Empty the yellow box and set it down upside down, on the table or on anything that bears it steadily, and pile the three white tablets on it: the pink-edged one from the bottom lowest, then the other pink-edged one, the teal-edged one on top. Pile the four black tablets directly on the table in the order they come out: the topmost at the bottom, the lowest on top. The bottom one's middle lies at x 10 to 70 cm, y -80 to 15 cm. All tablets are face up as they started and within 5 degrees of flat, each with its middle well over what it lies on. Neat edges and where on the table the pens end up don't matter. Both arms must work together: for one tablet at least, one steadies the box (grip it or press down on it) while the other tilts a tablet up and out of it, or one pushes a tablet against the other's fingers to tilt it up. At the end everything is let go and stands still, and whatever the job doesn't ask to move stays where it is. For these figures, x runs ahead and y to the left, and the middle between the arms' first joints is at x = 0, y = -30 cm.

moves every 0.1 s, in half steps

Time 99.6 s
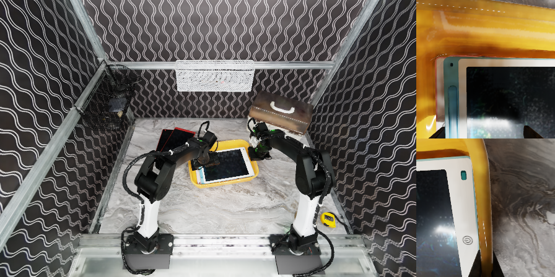C552 R561711377486598514598512514008 L499714369514597519597483518093

R487508502500500517493 L462496486495502524500
R487506502500500517493 L464508489499502518500
R487508502500500517493 L467520493499502516500
R487508502500500517493 L467528493499502516500
R487506502500500517493 L466536491499502516500
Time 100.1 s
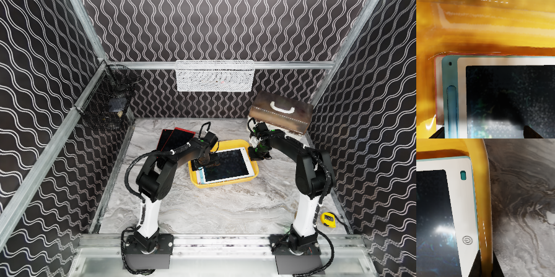C552 R561711377486598514598512514008 L499716369512598518597485517093

R487508502500500517493 L467528490498502514500
R487506502500500517493 L470518493501502512500
R487506502500500517493 L470516490499500508500
R487508502500500517493 L474514489499500506500
R487508502500500517493 L480514490498502501500
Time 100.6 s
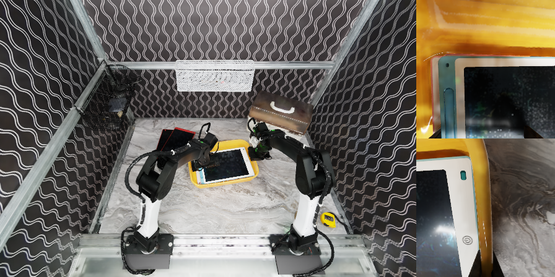C552 R561711377486598514598512514008 L499717369513597520597483517093

R487508502500500517493 L487512490500502497500
R487506502500500517493 L491512492499502496500
R487508502500500517493 L497510492499502496500
R487508502500500517493 L500506493499502496500
R487508502500500517493 L504502495
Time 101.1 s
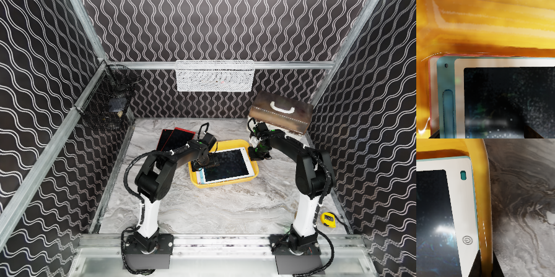C552 R561711377486598514598513514008 L500717370516597520597480517093

R487508502500500517493 L506502495502500496500
R487508502500500517493 L509500496501502494500
R487508502500500517493 L515496496501502492500
R487508502500500517493 L515496496501502492500
R487508502500500517493 L515496496502502493500
R485508504500500517493 L513496498502502493500
R484508502500500517493 L513496498502502493500
R484508502500500517493 L513496498502502493500
R484508502500500517493 L513496498502502493500
R484508502500500517493 L513496498502502493500
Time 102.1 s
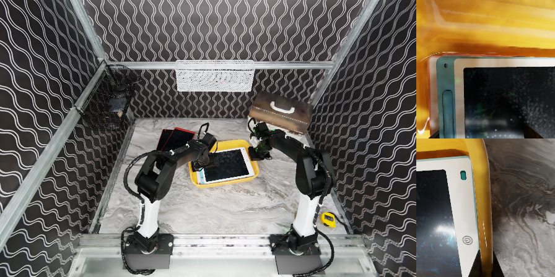C552 R561711377485598514598513514008 L500717369517596520596479517093

R484508502500500517493 L513496498501502494500
R484506502500500517493 L513496498
R482508503500500517493 L510496497
R482508503500500517493 L510496497
R482508503500500517493 L509496498
R482508503500500517493 L509496498
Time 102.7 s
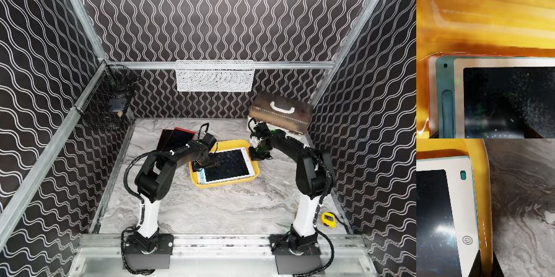C552 R562711377485598514598513514008 L500717369518596520596478517093

R482508503500500517493 L509496498
R482506503502500516493 L509496498
R481508502502500516493 L509496498
R481508502500500517493 L509496498
R480506503500500517493 L506496498
R480506503500500517493 L504496499
R480508503500500517493 L504496499
R478508504500500517493 L504496499
R478506504500500517493 L504496499
R480508503500500517493 L504496499
R478506504502500516493 L504496499
R478506504500500517493 L504496499
R478506504500500517493 L504496499
R478508504500500517493 L504496499
R478508504500500517493 L504496499
R481506502502500516493 L509482496500500500500
R483506500502500516493 L515468494497500502500
R480506500500500517493 L515450496
R478508501500500517493 L513432500500498500500
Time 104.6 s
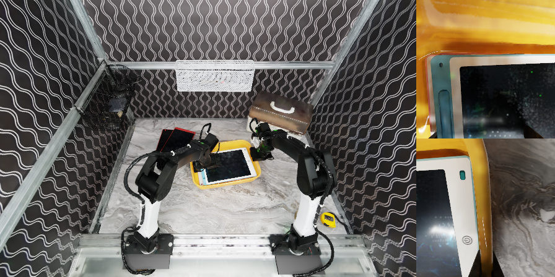C552 R564711376486598513598512515008 L503715367518597518596479516093

R476508505500502517493 L510426510504498495500
R474506505500504517493 L511422514506498491500
R474506505500504517493 L514412522513498480491
R474506505500504517493 L518402527520498470491
R472506506502504519493 L517394530529494458487
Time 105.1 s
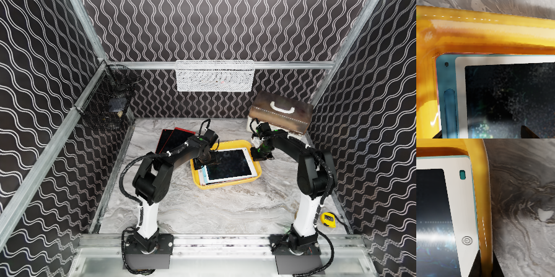C552 R564711376486598513598512515008 L503708367522596519595474517084

R471506505502504519493 L517396532536494448492
R471506505502504519493 L516412531536492448491
R469506506502504519493 L514426532533492450495
R469506506502504519493 L513436533531490454493
R469506506502504519493 L513436533529490453495
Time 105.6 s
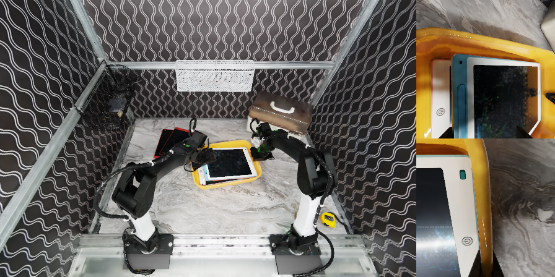C552 R564711376486598513598512515008 L502699367543584533585450516073

R471508505502504519493 L514432535530490450489
R471506505502504519493 L514428535533490447491
R469506506502504519493 L512426536533490445488
R469506506502504519493 L515424536535490443492
R469506506502504519493 L518422534533492445488
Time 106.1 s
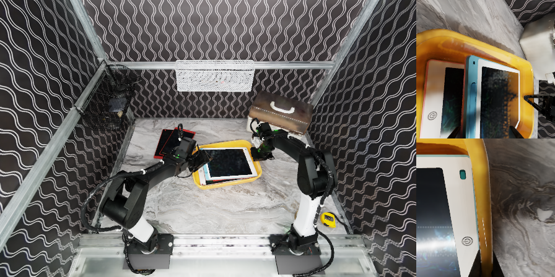C552 R564711376486598513598512515008 L500698367559568544569430517056

R469506506502504519493 L520422530532494446491
R466506505502504519493 L523416527533494445488
R466506505502504519493 L517416525532492446492
R466506505502504519493 L503438528525490451490
R466508505502504519493 L493460528519488456493
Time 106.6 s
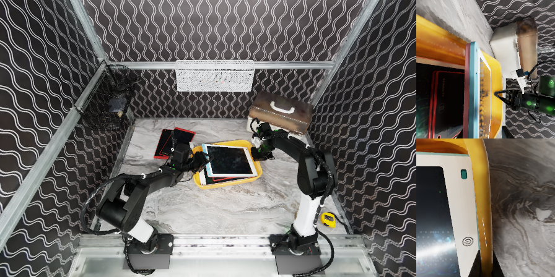C552 R565711376486598513598512515008 L506691366577541549543410507039

R466508505502504519493 L486480531514486472490
R466506505502504519493 L480500533508486487493
R466506505502504519493 L477506533504484499500
R466506505502504519493 L475506534504484502500
R466506505502504519493 L470512533504482505489
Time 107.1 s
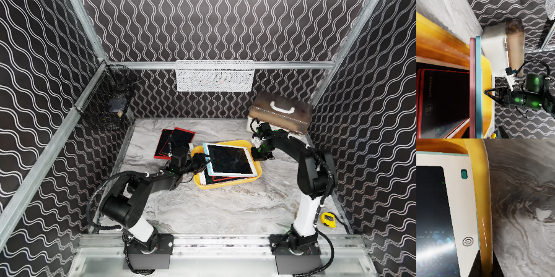C552 R565711376486598513598512515008 L507690365582531548534406504029

R466506505502504519493 L467518533502482506489
R466508505502504519493 L465524534500482507474
R466506505502504519493 L465526534499482508479
R466506505502504519493 L470518533499482506489
R466508505502504519493 L475502534505484504490
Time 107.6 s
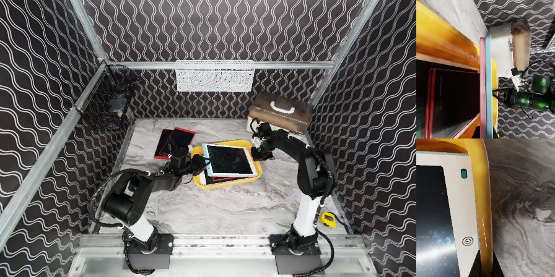C552 R565711376487598513598511515008 L506694365581534548535407506010

R466508505502504519493 L475500534505484504490
R466506505502504519493 L475500534505484504490
R466506505502504519493 L475500534505484504490
R466506505502504519493 L475500534505484504490
R466506505502504519493 L479500531504484502490
R466506505502504519493 L481500527504484502490
R466506505502504519493 L482498526504486505490
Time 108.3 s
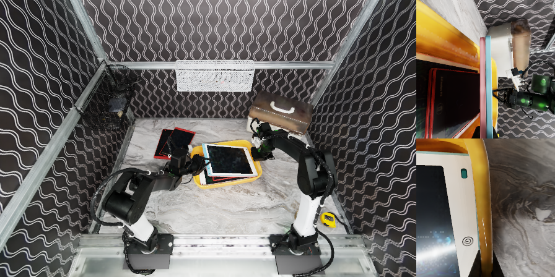C552 R565711376487598513598511515008 L505694365581533548535406506010

R466506505502502519493 L484496525504486505490
R466508505502502519493 L484496525504486505490
R466506505502502519493 L485496524504486505490
R466506505502502519493 L485496524502486503490
R465506507502502519493 L484496522504488502490
R465506507502502519493 L486496521504488502490
R466506505502502519493 L486496521502488503490
R466506505502502519493 L486496521504488502490
R466506505502502519493 L486496521504488502490
R466506505502502519493 L487496520504488502490
R466506505502502519493 L487496520502488503490
R466506505502502519493 L489496518504490502490
R466506505502502519493 L489496516502490503490
R466508505502502519493 L491498514502492503490
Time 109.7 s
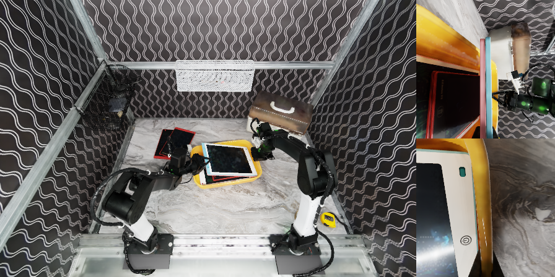C552 R565711376487598513598511514008 L505694367580534550535407507010

R466506505502502519493 L493498510502494503490
R466506505502502519493 L494498509502494503490
R465506504502502519493 L493500508501494502490
R465508504502502519493 L495500506
R465508504502502519493 L495500506
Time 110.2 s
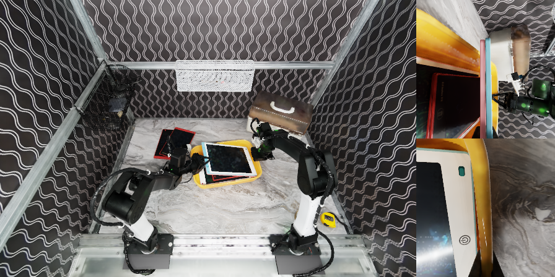C552 R565711376487598513598511514008 L504694367579534551535407507010

R465506504502502519493 L495500504
R466506505502502519493 L495500504
R465508504502502519493 L495500504
R465506504502502519493 L497500502
R465506504502502519493 L497500502
R466508505502502519493 L497500502
R465506504502502519493 L497500502
R465506504502502519493 L497500502
R465508504502502519493 L497500502
R466508505502502519493
R480500503502500513521
R493494500500500507521
R494450492505496506529
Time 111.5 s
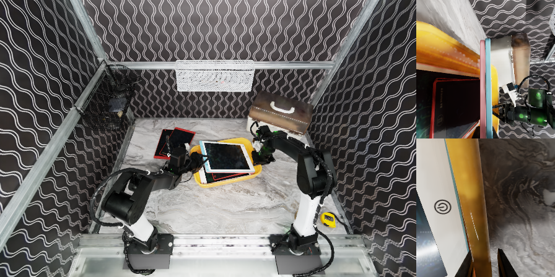C552 R567714369490600502599509513030 L502693371574534558536407509010

R486388518524494512513 L510504487500510500490
R477350523548482514508 L521506471499518498490
R474328512564470512500 L521506471499518498490
R473336501574460509500 L521506471499518498490
R468362494576454508500 L519506473499518498490
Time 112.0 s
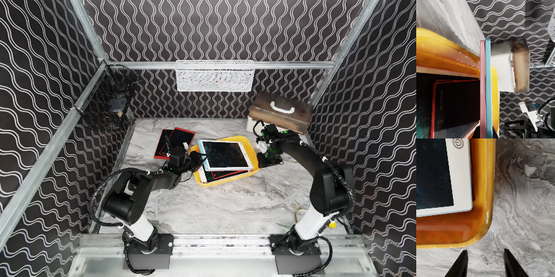C552 R570697358495599511596502528041 L501693372573534559536407509010

R469390499578454506500 L508492471500518493490
R469402506579454505500 L494476469499516488490
R469404516585454506505 L473466468500516480490
R467402523589454508505 L463454465502516473490
R465408527592452508500 L466444465503518465490
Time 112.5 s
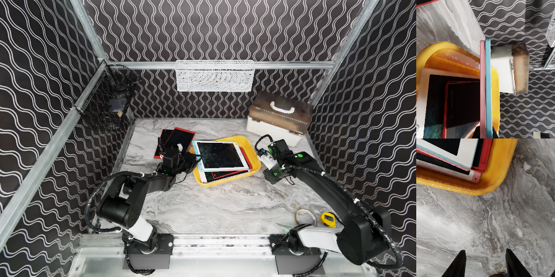C552 R573691342499595532583483553045 L493694370572533560534407511010

R460410530593452507500 L470430467510520460490
R450414540596448505500 L477412470513522455490
R440412550600448502500 L478396471518522454490
R428410564596450505505 L484384472522522453490
R419402572593452507505 L483380470523522455490
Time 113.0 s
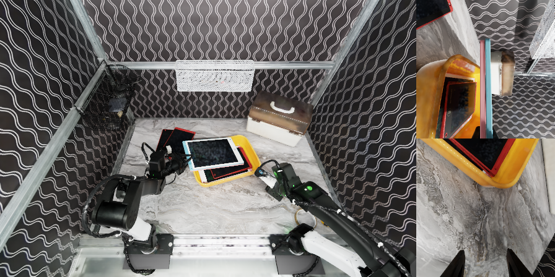C552 R572694336497582557557454568049 L482688369575520563517402511010

R409394579590456512500 L480388480523520460490
R402388579588460516500 L476402485520518467490
R397380576584462522500 L475426504515514476490
R393374571582464526500 L474444522512510483490
R388370567577466529500 L472460539509508488490
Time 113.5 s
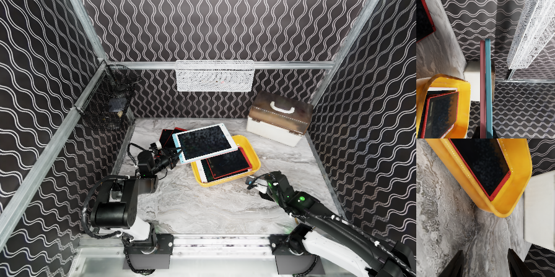C552 R563694340489567574531432566050 L471678374572506569504400505010

R382372562573468530500 L469468551507504490490
R379372556570468532500 L486470531508508491490
R379372549568470534500 L503470508507512492490
R380370541566470538505 L520468493507518492490
R378362535566470540505 L523468487508518494490
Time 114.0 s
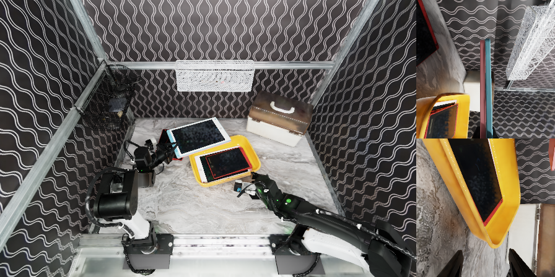C552 R550695343480556581511419558053 L465678381568506573503400505010

R377362530563470543500 L523468487508518494490
R381362525561472544500 L523468487508518494490
R382362519559472545500 L522470489508518494490
R384360515558472547500 L520474490508516494490
R384360513556470548500 L516484491505512496490
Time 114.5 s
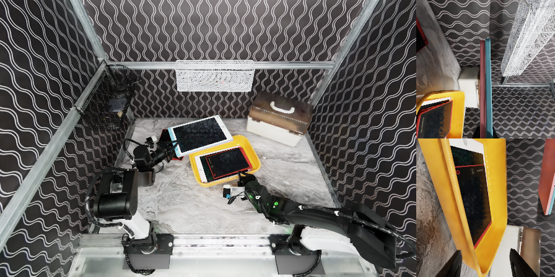C552 R536694344470544584497411546054 L467674380572501569500400501010

R387358510556470548500 L510498493502508499490
R384356515556468548500 L503508498
R382352519555466549500 L498512501
R375348534556464548505 L497512502
R364336543557458549505 L495510504
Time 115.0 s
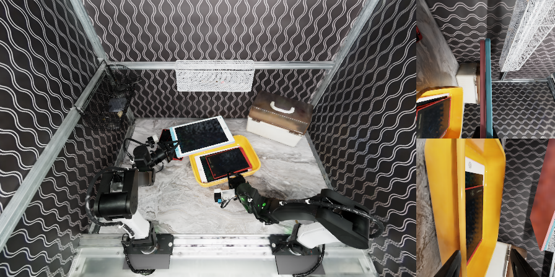C552 R524697346461537584483407533058 L468673379575500567500400500010

R358328555563454550500 L497506502
R363328558566452550500 L497506502
R393326544560460553500 L498506501
R421324525552470556500 L498506501
R442322506543476557500 L498504501
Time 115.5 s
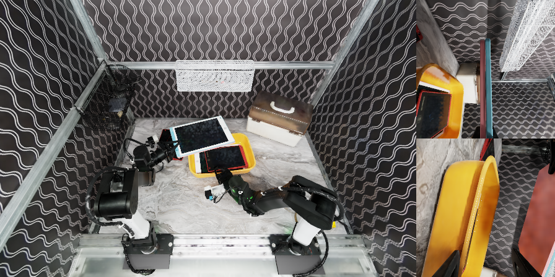C552 R511698353449530581474405519059 L468674380575500567500400500010

R448322504540480560500 L498504501
R449322506539480561500 L498504501
R449322506537482562500
R452326506539484561500
R468348504533488553500
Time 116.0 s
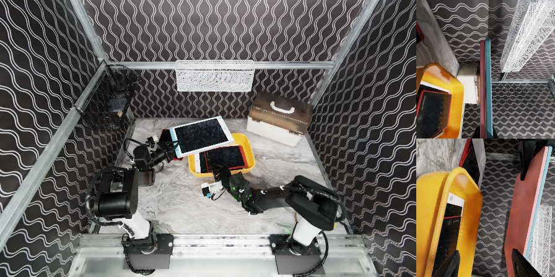C552 R506687354442518579485402511059 L468674380574500567500400501010

R484392499526492541500
R495430496517496530500
R499450498514498522500
R500462500510500517500
R503472500508500514500
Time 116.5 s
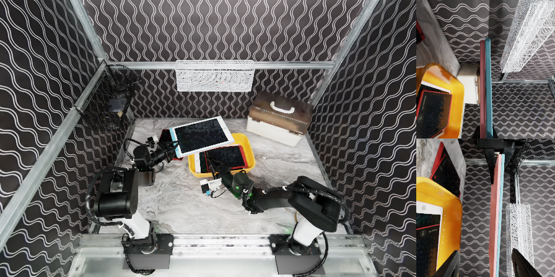C552 R504678354438505578496400503059 L468674380574501567500400501010

R503482500504502509500
R503490500502502506500
hold
R503504500
R502508499
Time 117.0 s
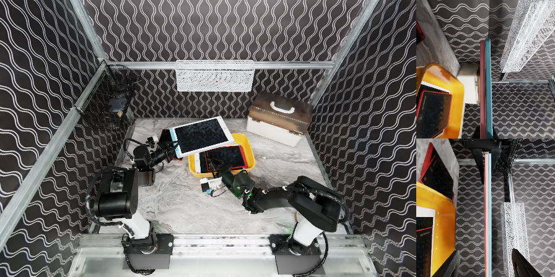C552 R504675354437500578501400501059 L468674380574501567500400501010

R502508499
R502508499
R503506500
R501506502
R501506502
R500504500
R500504500
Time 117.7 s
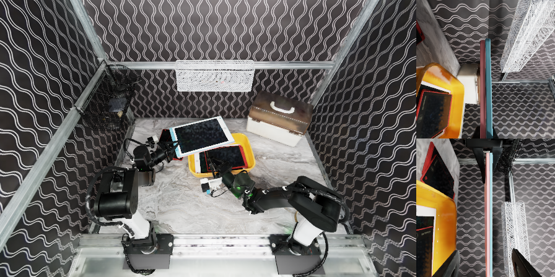C552 R504675354438501578500400501059 L468674380574501567500400501010

R491502524
R483498550
R473494571500498497500
R467490573
R469492549500494497500
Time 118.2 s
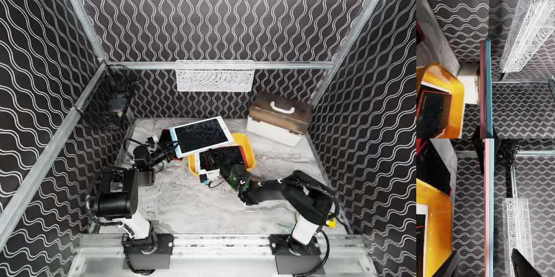C552 R503675365441501580500400501059 L468674380574501567500400501010

R469498536499492496491
R471502532499492496491
R474502535499494496495
R477502533500494497500
R479500526500494497500
